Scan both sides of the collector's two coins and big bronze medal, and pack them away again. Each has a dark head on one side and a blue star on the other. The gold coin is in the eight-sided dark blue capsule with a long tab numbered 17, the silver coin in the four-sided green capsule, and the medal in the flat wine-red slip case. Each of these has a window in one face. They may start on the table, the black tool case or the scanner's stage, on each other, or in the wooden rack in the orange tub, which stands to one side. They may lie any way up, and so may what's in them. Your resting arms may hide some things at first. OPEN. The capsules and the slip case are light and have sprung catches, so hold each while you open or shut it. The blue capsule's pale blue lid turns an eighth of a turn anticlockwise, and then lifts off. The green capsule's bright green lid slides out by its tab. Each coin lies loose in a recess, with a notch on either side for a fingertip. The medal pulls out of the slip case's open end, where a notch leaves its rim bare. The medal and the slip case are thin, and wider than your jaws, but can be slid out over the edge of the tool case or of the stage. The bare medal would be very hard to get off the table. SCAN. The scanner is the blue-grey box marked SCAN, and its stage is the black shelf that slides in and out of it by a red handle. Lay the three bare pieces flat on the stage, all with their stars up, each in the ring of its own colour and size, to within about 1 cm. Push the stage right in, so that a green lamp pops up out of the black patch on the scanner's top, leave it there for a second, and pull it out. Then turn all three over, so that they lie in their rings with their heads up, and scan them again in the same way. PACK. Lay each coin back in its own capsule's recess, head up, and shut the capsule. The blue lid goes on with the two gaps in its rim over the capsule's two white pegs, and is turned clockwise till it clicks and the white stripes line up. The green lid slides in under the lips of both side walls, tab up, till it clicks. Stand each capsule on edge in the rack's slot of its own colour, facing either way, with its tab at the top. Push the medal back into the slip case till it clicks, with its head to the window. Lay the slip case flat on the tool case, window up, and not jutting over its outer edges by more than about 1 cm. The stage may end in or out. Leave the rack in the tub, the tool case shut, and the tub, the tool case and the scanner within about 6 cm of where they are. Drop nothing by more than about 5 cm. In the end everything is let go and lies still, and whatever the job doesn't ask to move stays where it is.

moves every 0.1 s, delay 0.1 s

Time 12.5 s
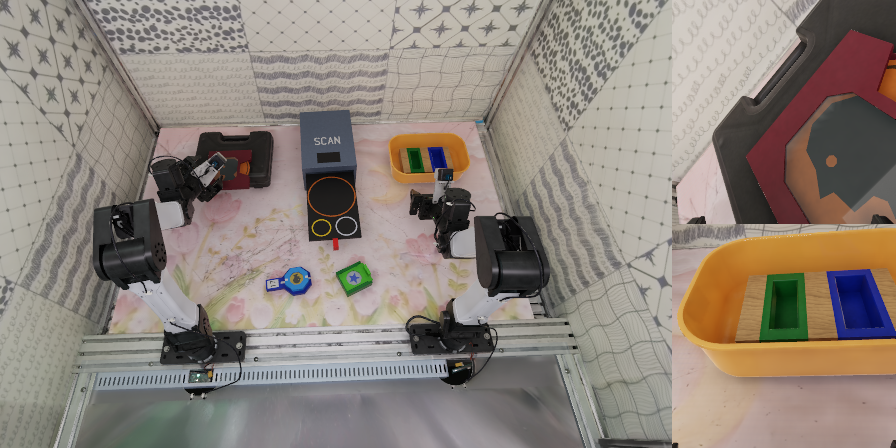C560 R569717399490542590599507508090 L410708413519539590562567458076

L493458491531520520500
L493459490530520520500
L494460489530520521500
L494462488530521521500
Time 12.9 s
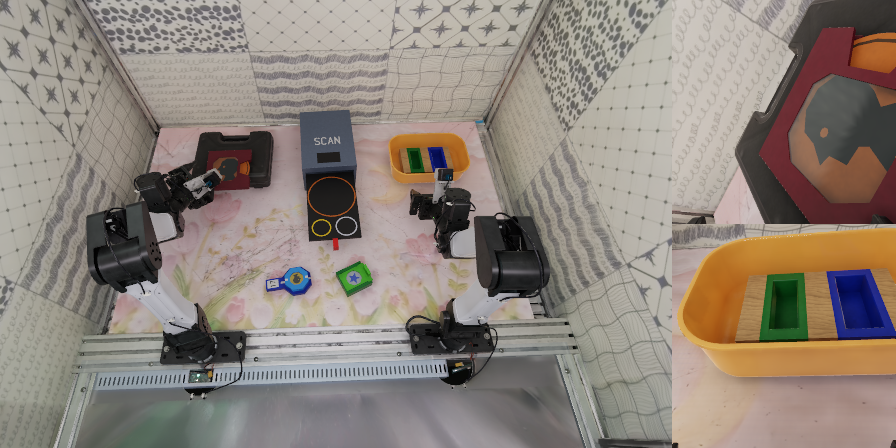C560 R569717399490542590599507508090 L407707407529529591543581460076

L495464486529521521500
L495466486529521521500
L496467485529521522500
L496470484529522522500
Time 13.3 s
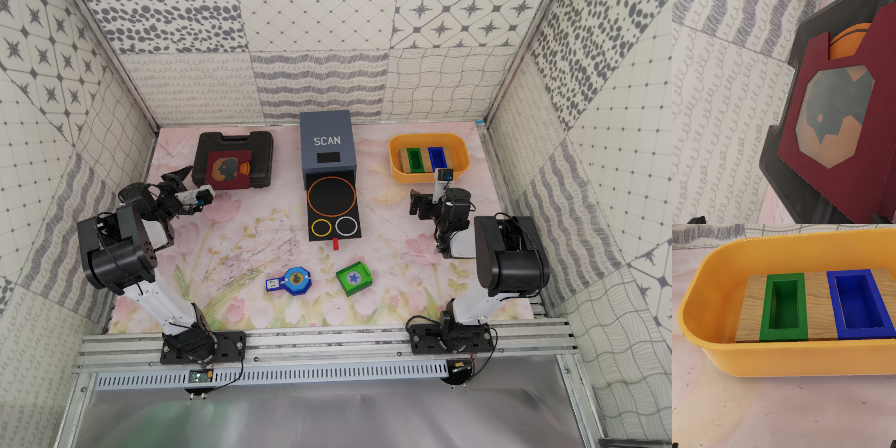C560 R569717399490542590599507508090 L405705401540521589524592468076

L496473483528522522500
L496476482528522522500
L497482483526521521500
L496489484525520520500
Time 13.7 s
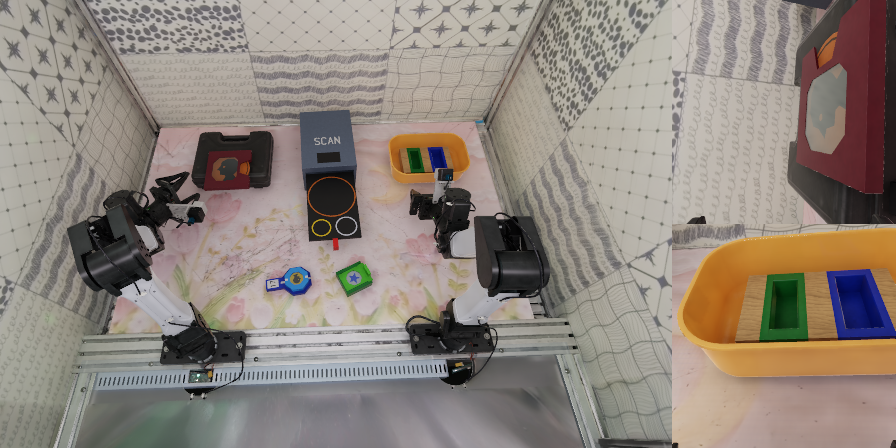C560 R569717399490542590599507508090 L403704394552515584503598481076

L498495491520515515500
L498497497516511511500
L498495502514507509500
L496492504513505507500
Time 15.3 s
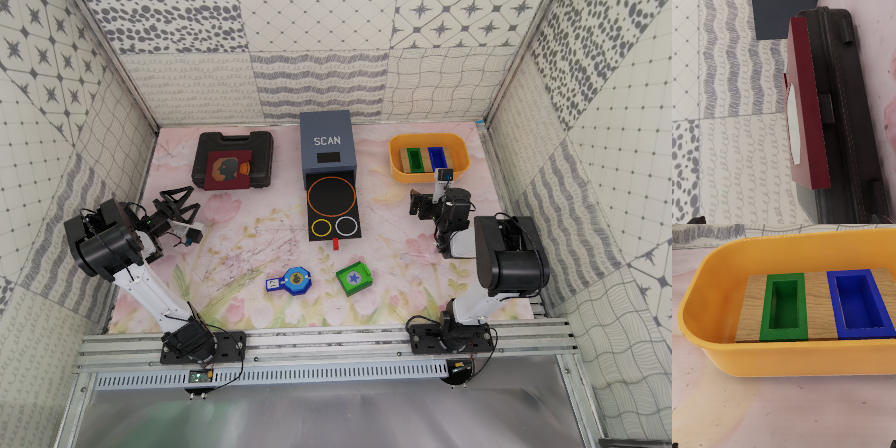C560 R569717399490542590599507508090 L402711391561510578490599496076

L498494503503500501500
L499498501
hold
hold
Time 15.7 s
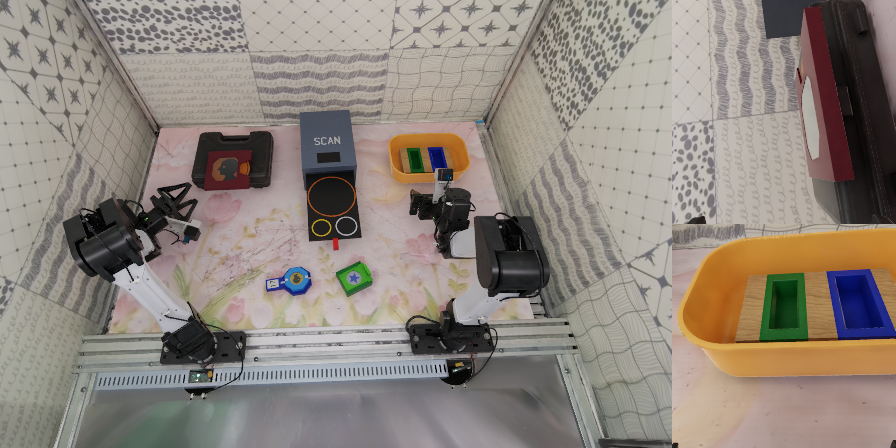C560 R569717399490542590599507508090 L402709392561508578488599499076

L500502499
L500502499
L500502499
L501503499
L501502499
L501502499
L500502500
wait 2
L507510504498499497500
L514519508497499494500
L517525511497499493500
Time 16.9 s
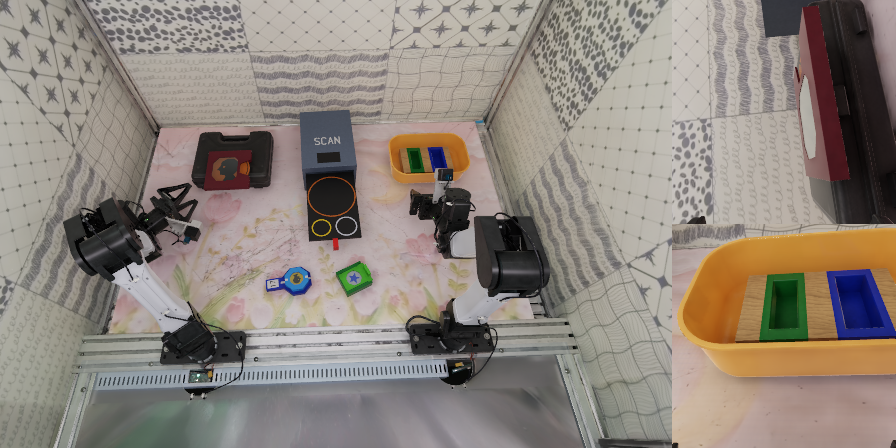C560 R569717399490542590599507508090 L403713392561508579492600496076

L518521513499498493500
L512503519504498498500
L509491525507497501500
L510485527508498503500
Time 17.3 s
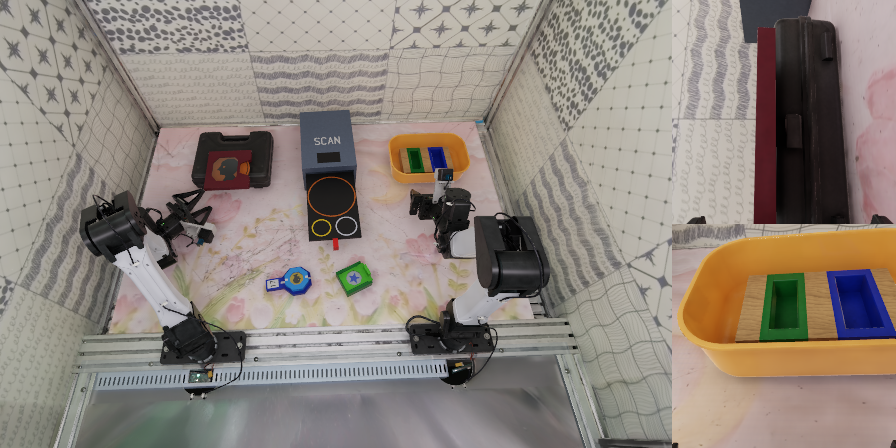C560 R569717399490542590599507508090 L408720396561508578499600491076

L511487528507498503500
L513494524504498501500
L512498522
L508497517
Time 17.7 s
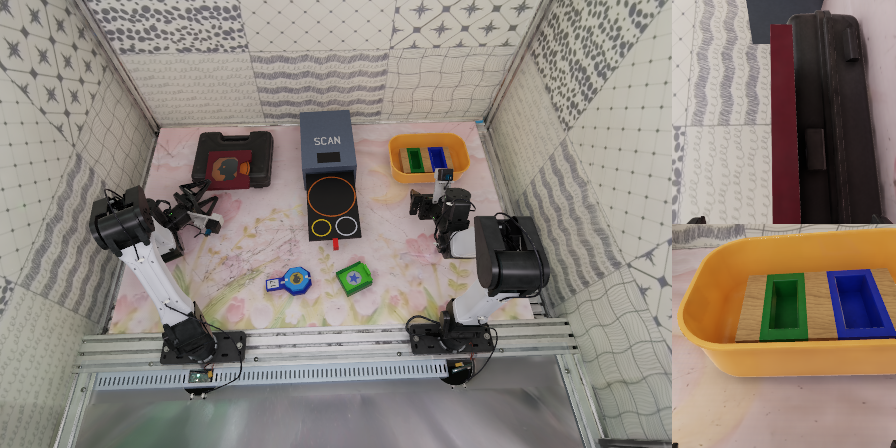C560 R569717399490542590599507508090 L413719403561506579498600494076

L506495516502498501500
L505494515503498501500
L506495515503499501500
L507496514
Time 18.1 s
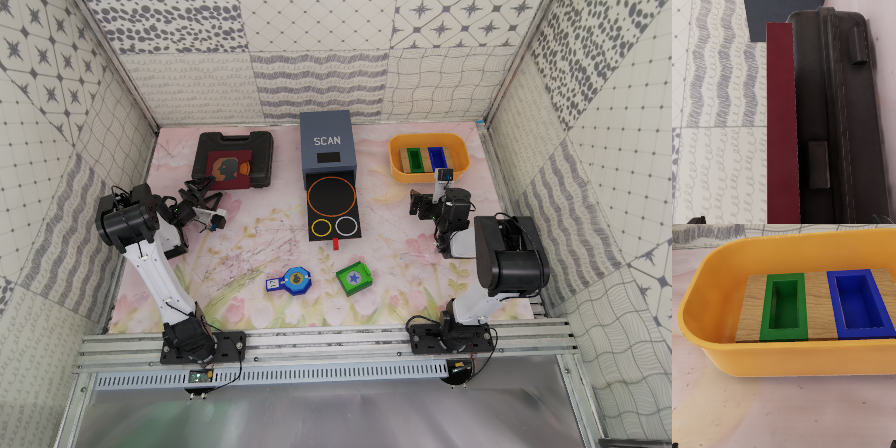C560 R569717399490542590599507508090 L415719406561506579498600494076

L505496511
L502496508
L500496506
L499498503
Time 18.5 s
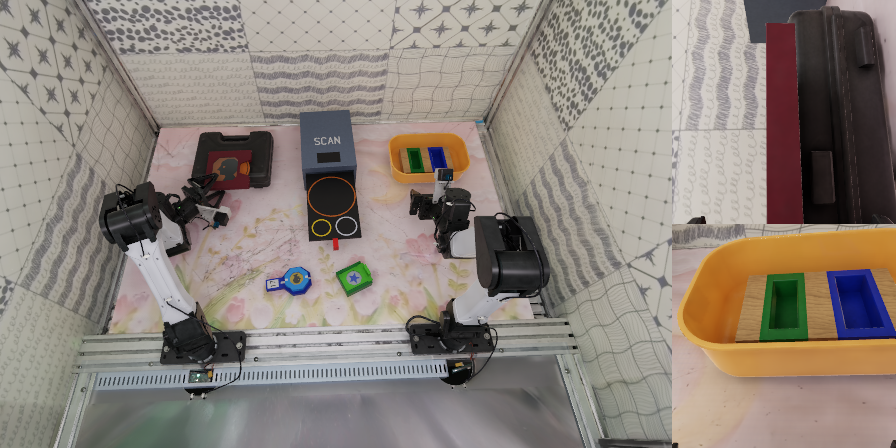C560 R569717399490542590599507508090 L416719407561506579498600494076

L499499500
L498500498
L500499498
L501498499
L500497500
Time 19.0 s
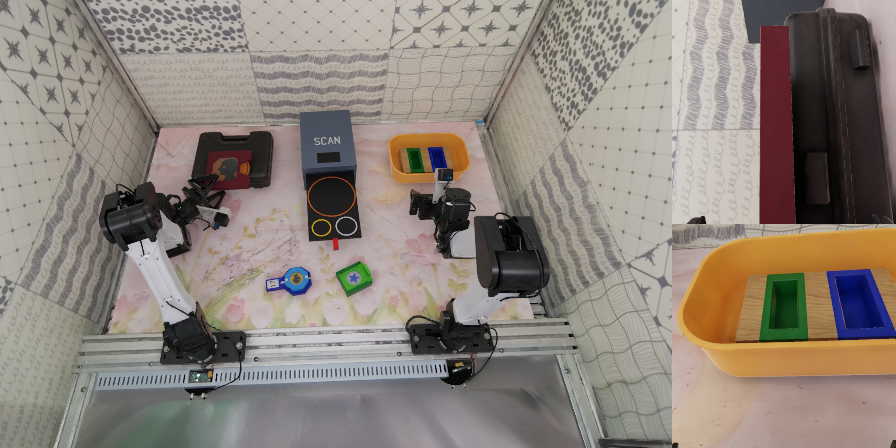C560 R569717399490542590599507508090 L416720407561506579498600494076

L500497500
L500497500
L500497500
L500498500
hold
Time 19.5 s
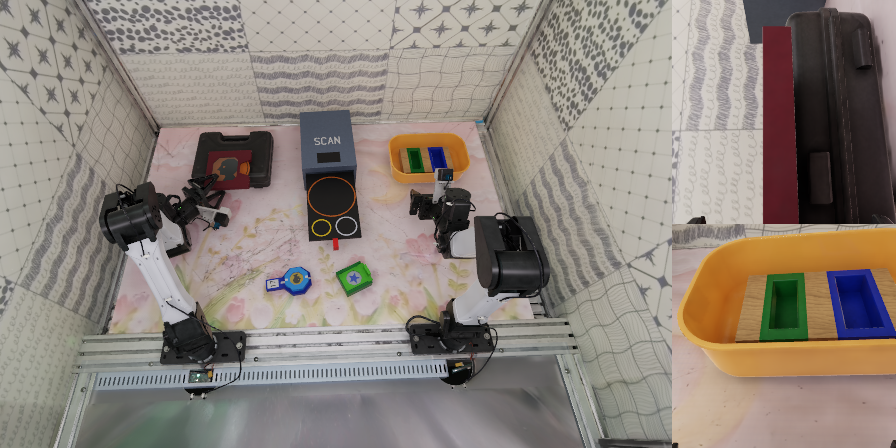C560 R569717399490542590599507508090 L416719407561505579498600495076

L500498500500500501460
L500497500500500500460
L500496500500500500460
L500495500500500500463
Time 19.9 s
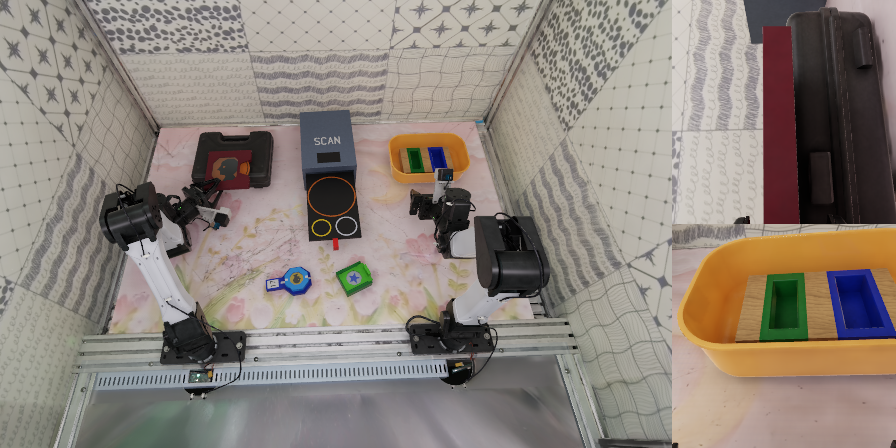C560 R569717399490542590599507508090 L416719407561504579497600497021

L500494500500500500472
L500496500498500500488
L500496500498500500488
L500495499498500500488
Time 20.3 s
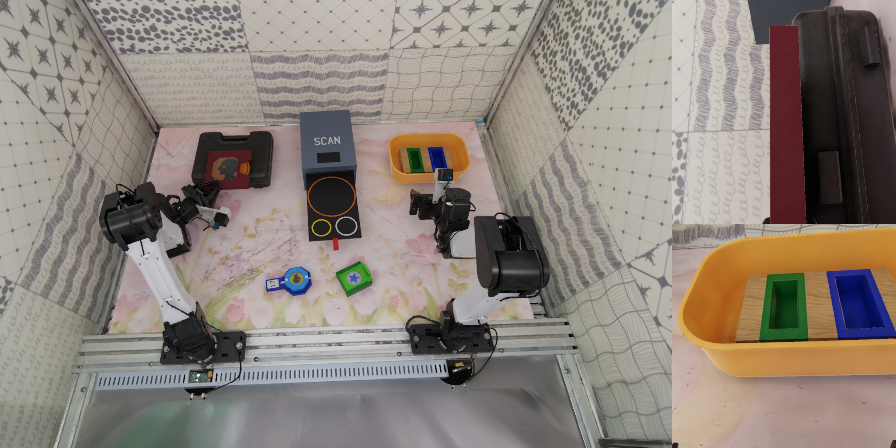C560 R569717399490542590599507508090 L416718407561504579497600498013

L500495500
L500495500
L500495499
L500495499
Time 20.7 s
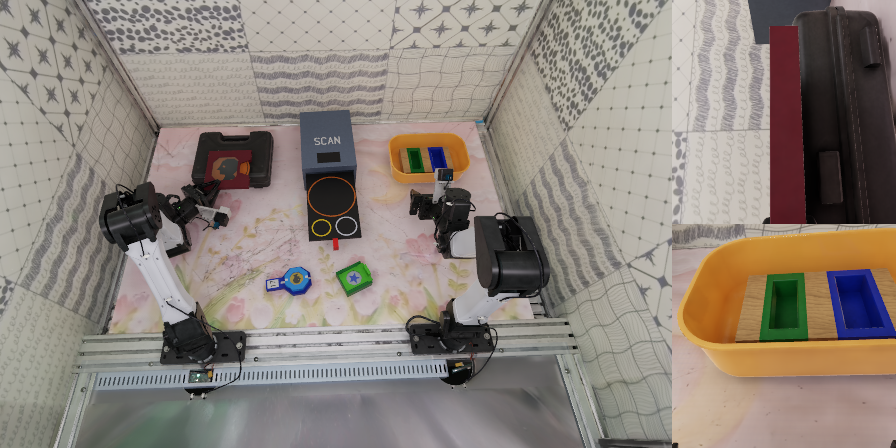C560 R569717399490542590599507508090 L416718407561504579497600497013

L500495500
L500496500
L500497500
L500497500
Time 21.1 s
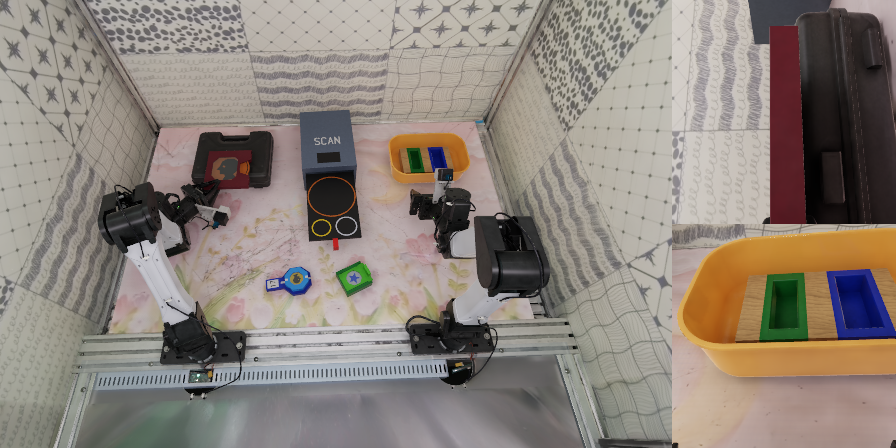C560 R569717399490542590599507508090 L416717407561506579497600495013

L500498500
L500498500
L500498500
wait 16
R488495499497497506493 L501484500
R476489498494494513493 L502470500
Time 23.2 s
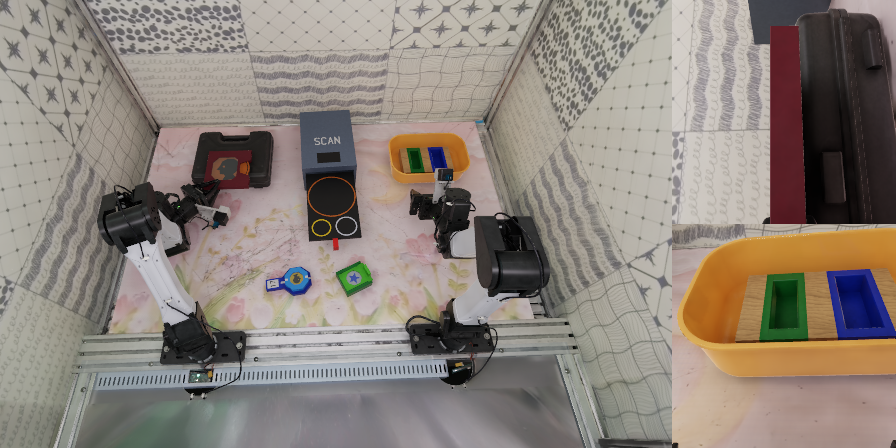C560 R568718398488543589599509509085 L416716406561506579498600494013

R468484499492491517489 L514465495501503500490
R466478500492490520492 L526464492503505500490
R471484499492492517495 L529475491502506499490
R471490495490492517492 L537483489501508499490
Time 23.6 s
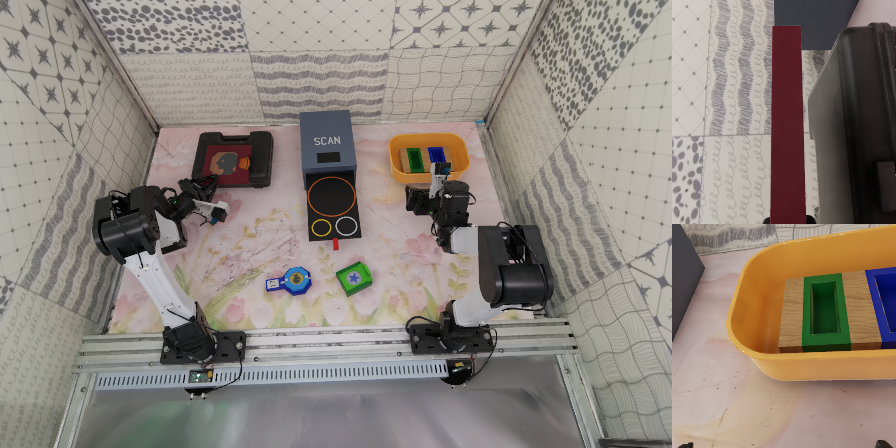C560 R560712399476545586596522515076 L421707404563505577497600496013

R470491494490492517493 L538484488501508499490
R472488496491492517500 L535482489502507499490
R471483497492492517492 L536478488504507499490
R470481498492492518492 L537477489504506499490
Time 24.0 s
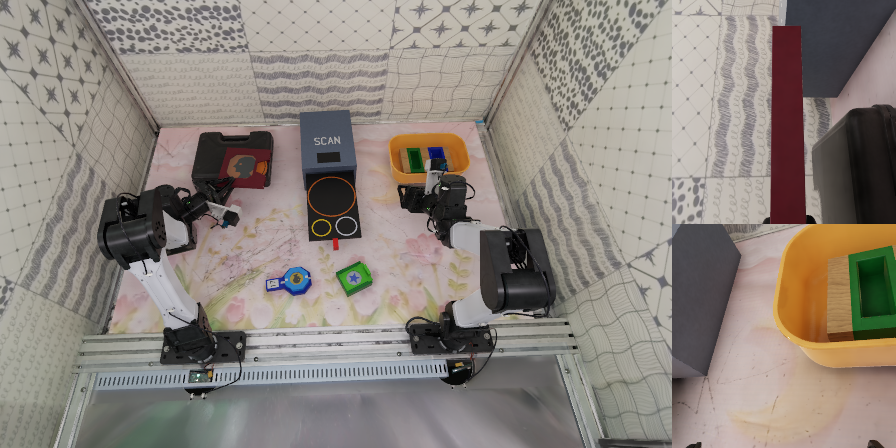C560 R552710398463549579590539518064 L434705399571505570498600494013

R471481497493492517495 L534479489504506499490
R471481497493492517492 L536478489505506499490
R470481496493492518492 L536478489505506499490
R471481497493492517500 L534479490504505499490
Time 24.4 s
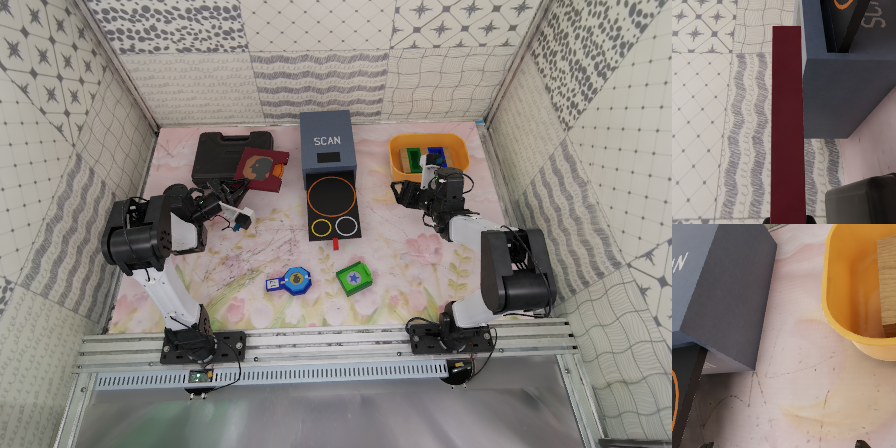C560 R546708397452549573583552520055 L445701395576504565499600495013

R470481497493491517492 L536478489504506498490
R469482497492491517493 L536477490504506498490
R471485497492492516500 L533480490504505498490
R468488496490491519492 L521484495504503499490
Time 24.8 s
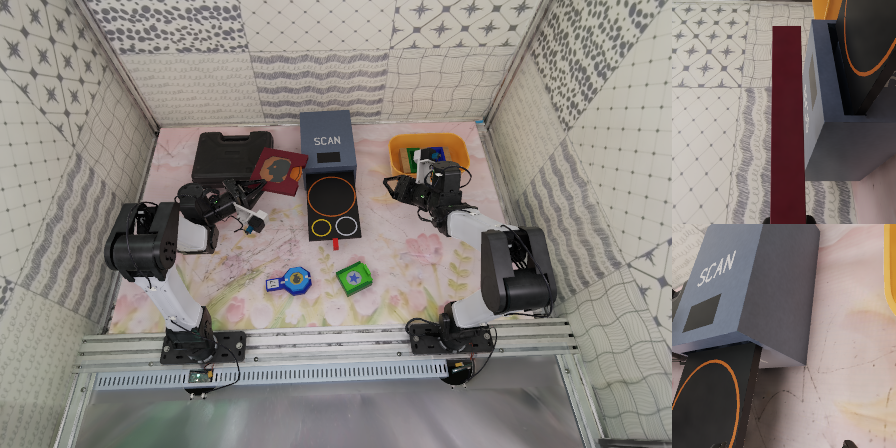C560 R538703396440545566573565522048 L457697391581503558499600496013

R466489496489490521492 L509487500504500499490
R462488497489488523490 L502489503503499499490
R460484498490488524494 L499489504504498499490
R460480499491488524500 L500489504504498499490
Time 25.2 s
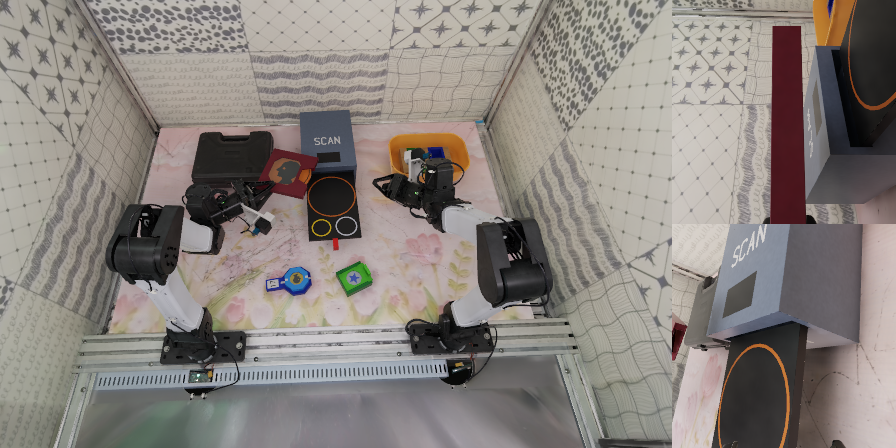C560 R528703394427541555558580517035 L460697390582503557499600495013

R460479499492488525500 L500488504505499499490
R460478499492488525500 L500489503505499499490
R460479499492488525500 L500489502505500499490
R460478499493488525500 L501490502504500499490
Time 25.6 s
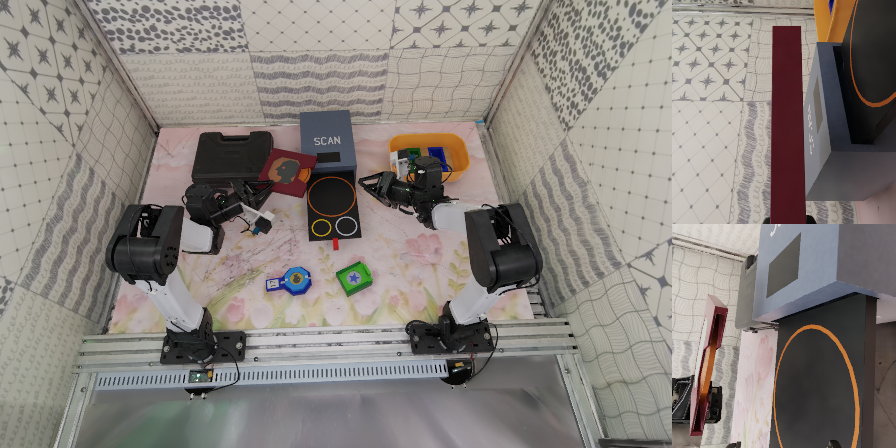C560 R517702393415530543537592510035 L460696390582502558500600496013

R461476500494488525500 L501492502503500500490
R463475500494489525500 L501494502
R466474500495490524500 L500497502
R474475500497491520500 L500499502
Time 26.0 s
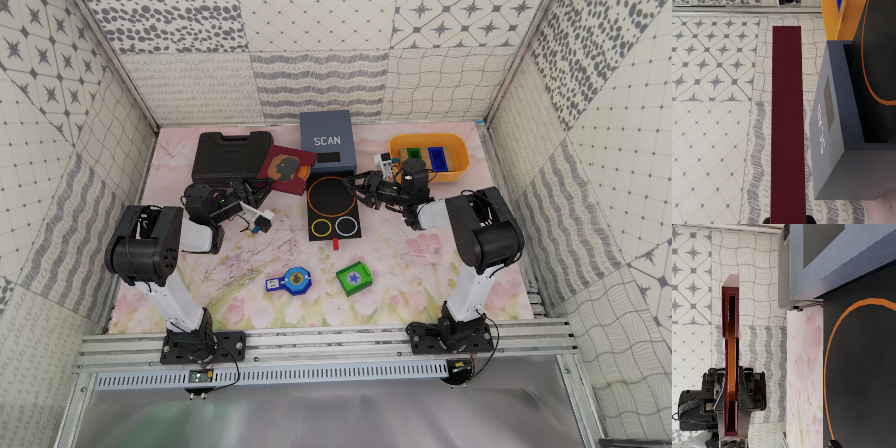C560 R506701392406515532516599501035 L460694391582500558500600499013

R479477501500494514500
R483479503502496510500
R484483503503497507500
R485488504502498505500 L500502500
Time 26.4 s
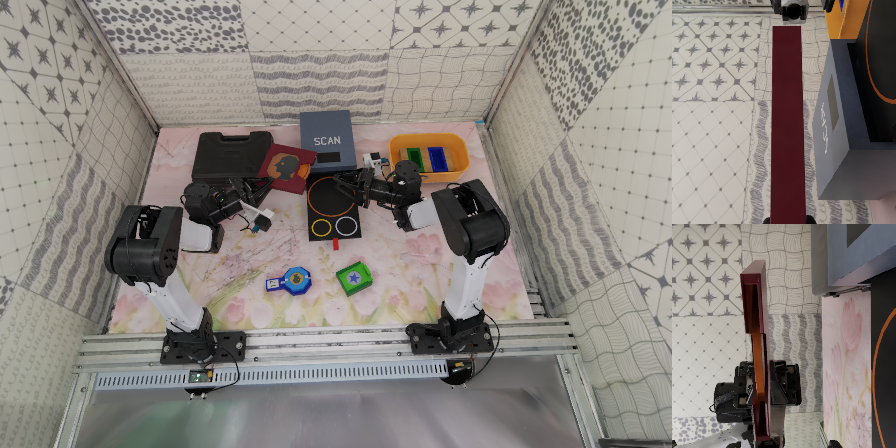C560 R499696392404504527504600499035 L460694391582500558500600500013

R487493504501499503500 L500502500
R488494505 L500502500
R489495505501499502500 L500502500
R490496506
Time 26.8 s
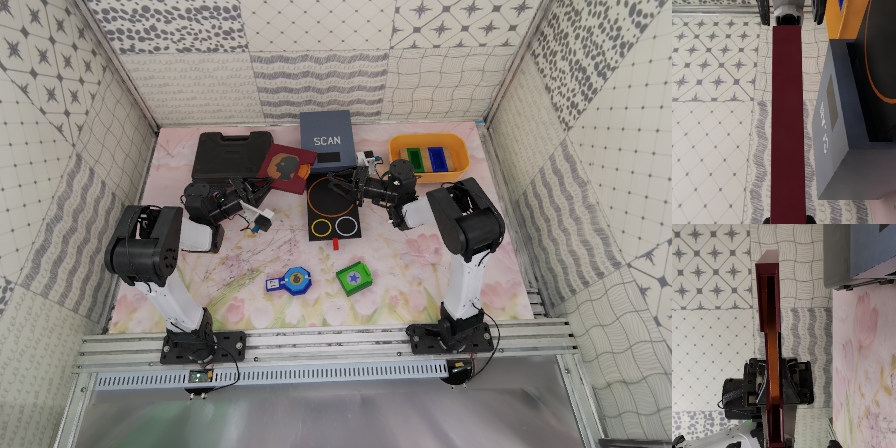C560 R496695392403503525502600499035 L460694391582500558500600499013

R493498506
R495498505
R497497504
R497497504
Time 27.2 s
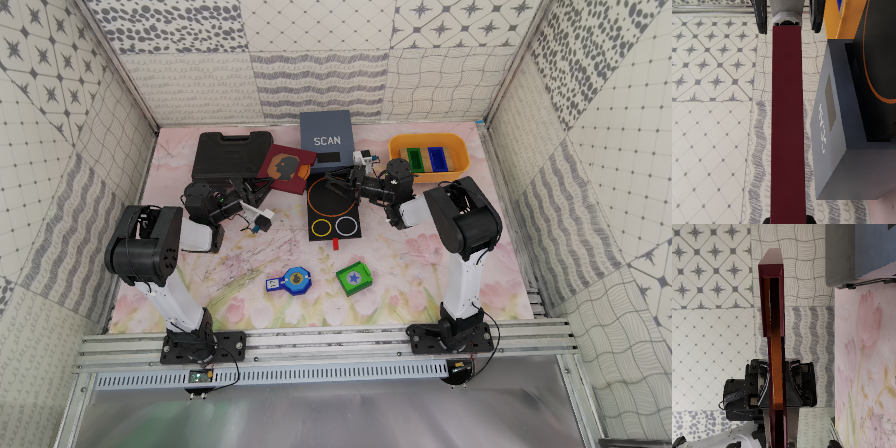C560 R495695393403502525502600498035 L460694391582501558500600499013

R497497504
R498497504
R499498502
hold
hold
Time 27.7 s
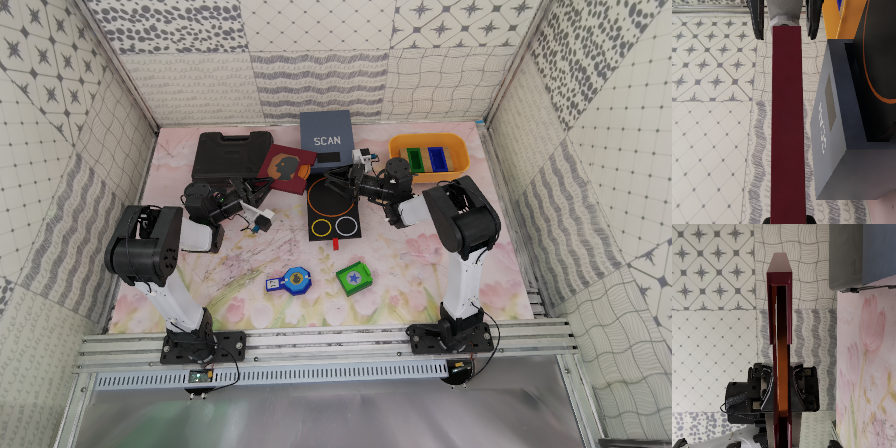C560 R495695394403501525501600499035 L460694391582501558500600499013

hold
hold
R487501505
R477502509
R476502509500499500500
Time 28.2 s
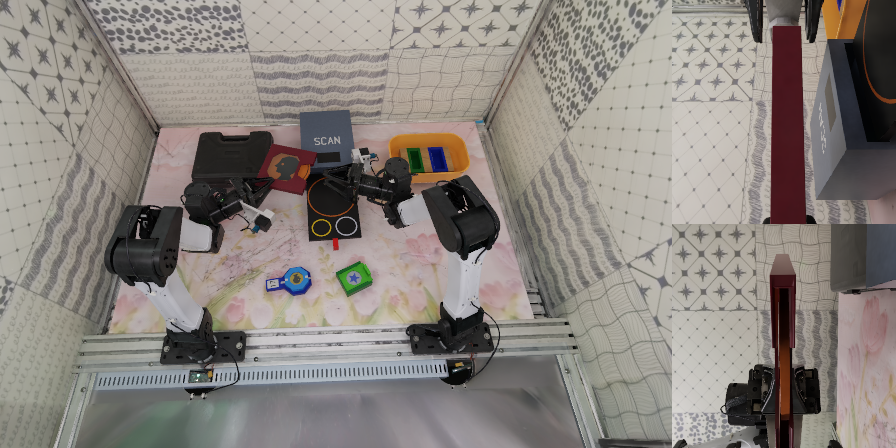C560 R490694395403500524500600501035 L460694391582501558500600499013

R479503508
R484504508
R486505508
R487506506498501498500
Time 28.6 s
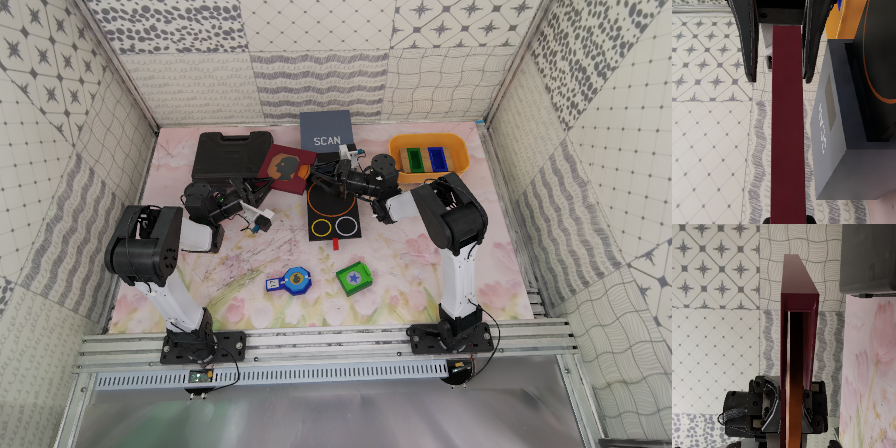C560 R484693397403499523500600503035 L460694391582501558500600499013

R489507505497501498500
R491507505497501498500
R492506505498501498500
R492506504
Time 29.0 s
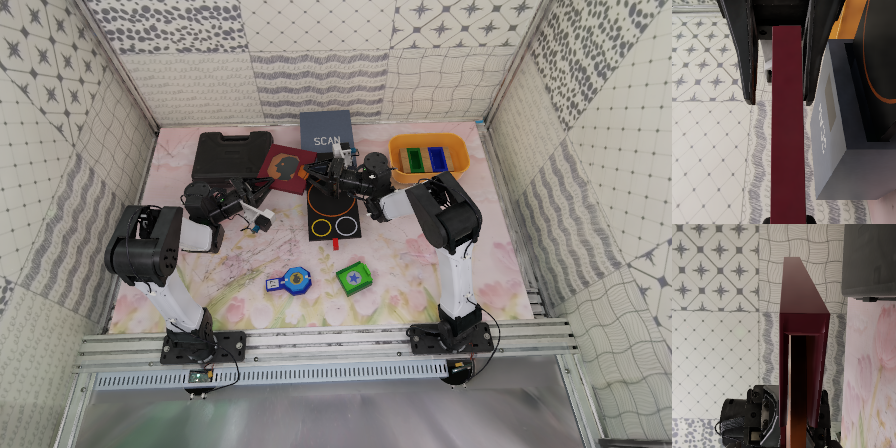C560 R480693398403499524500600502035 L460694391582501558500600499013

R494506503
R496506502
R499506502
R500505502
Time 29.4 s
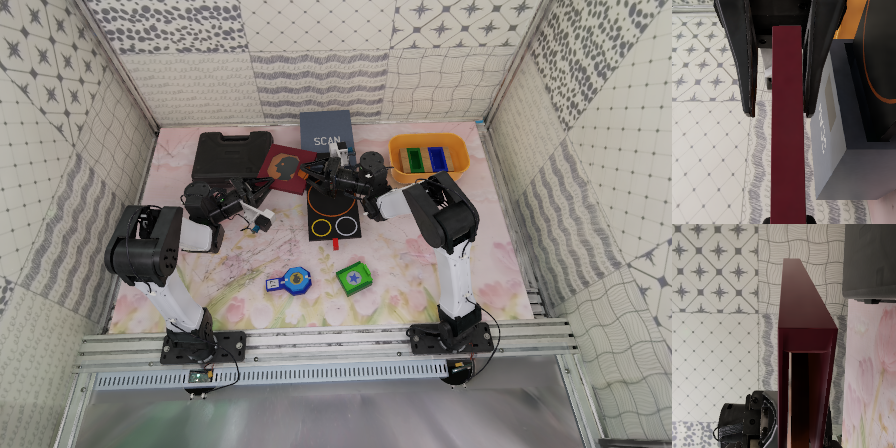C560 R479694398403500524500600502035 L460694391582501558500600499013

R500503502498501500500
R500503501
R500503501
hold
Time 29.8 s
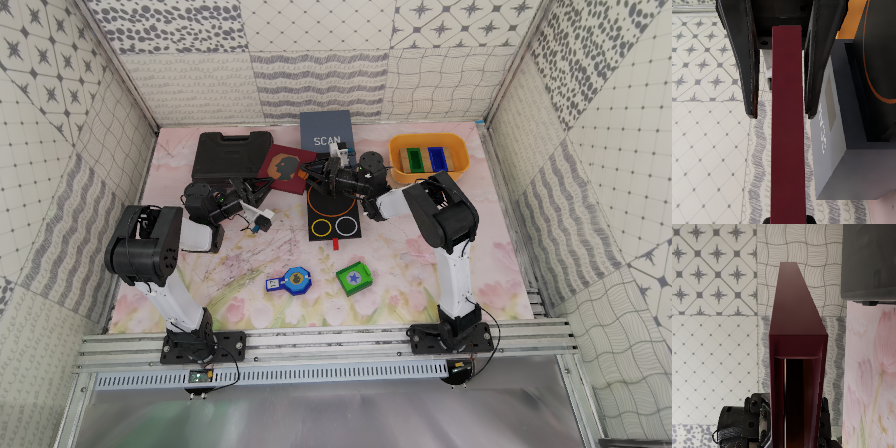C560 R479694398403500525500600501035 L460694391582501558500600499013

hold
R500501500500500500465
R500501500500500500465
R500501499500499500486
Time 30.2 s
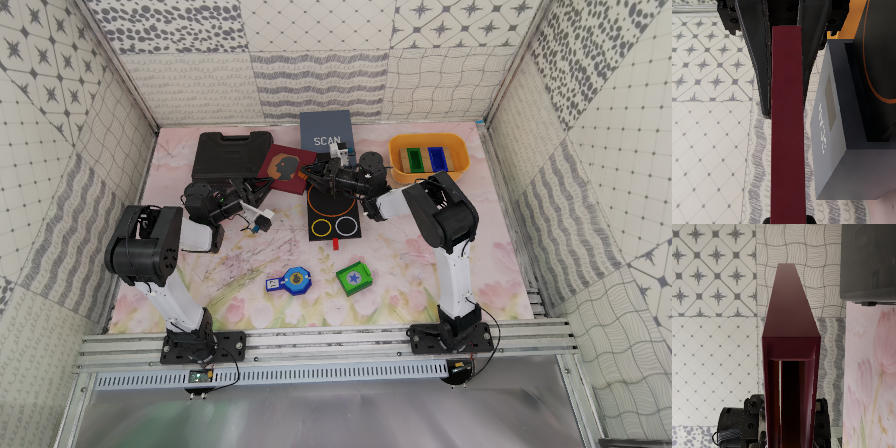C560 R479695398403500525501600500006 L460694391582500558500600500013

R500498499501499500495
R500498499501499500495
R500498499501499500495
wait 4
R510498498
R520497497
R523497494
R524496492
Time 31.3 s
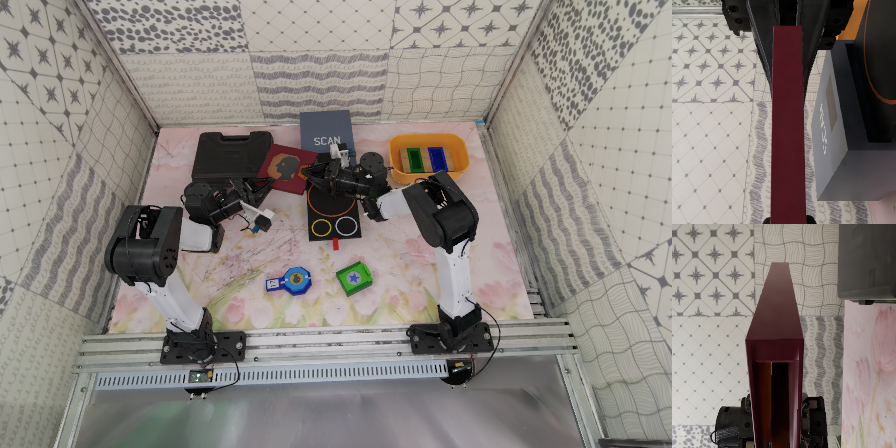C560 R481695398403500524500600500006 L461694390582501557500600499013

R530496490 L498500501
R536496489 L495499503
R543496488501502500495 L494499505500497499490
R547495488 L494499505501496499490
